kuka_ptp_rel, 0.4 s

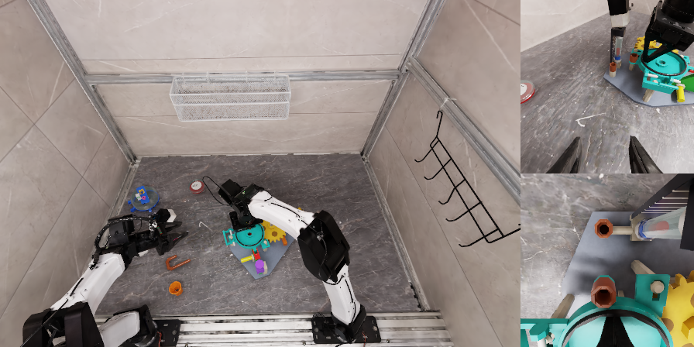R joints 46 119 98 -58 7 27, 322 2 88, 21 6 -98, 30 -95 0, 0. L joints 12 66 29 -13 54 44, 283 220 136, 53 -73 -43, -81 -59 0, 41. Camera -104 -50 896, 64 0 -77, -2 -100 -1

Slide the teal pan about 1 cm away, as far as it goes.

R: PTP_REL {A1 -0.65, A2 2.25, A3 3.62, A4 -1.23, A5 -0.08, A6 -0.63}
L: GRIP(40.2)
